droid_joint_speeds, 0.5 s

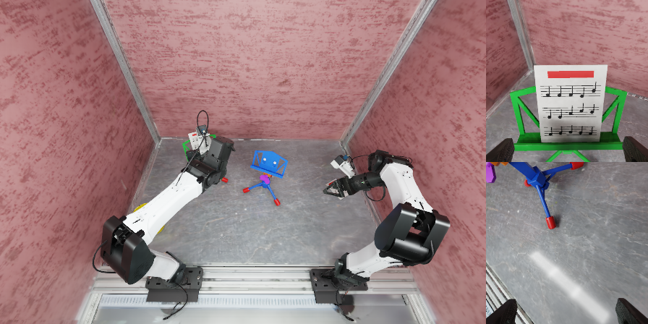R joints -21 91 77 -78 -41 -48, 292 -298 197, 21 60 -77, 51 -74 -43, 85. L joints -32 82 73 -27 -50 -29, 391 214 312, 85 38 -37, 41 -91 0, 91. Camera -120 75 863, 63 -2 -78, 0 -100 3

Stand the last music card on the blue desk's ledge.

[0.01, 0.37, 0.23, 0.18, 0.42, 0.01, 0.02, 0.00, 0.00, 0.00, 0.00, 0.00, 0.00, 0.00]
